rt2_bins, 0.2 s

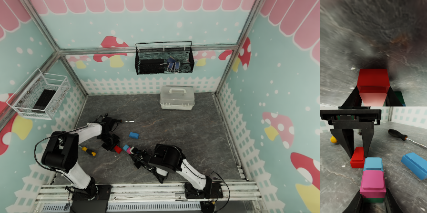R 214 108 18, 57 79 -24, 81 -59 0, 31. L 247 216 18, -13 -20 -97, 81 -58 2, 31. Camera -100 -79 898, 62 0 -79, -1 -100 -1

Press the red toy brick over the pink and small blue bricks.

0 128 128 128 128 128 128 255 128 128 141 128 128 128 255
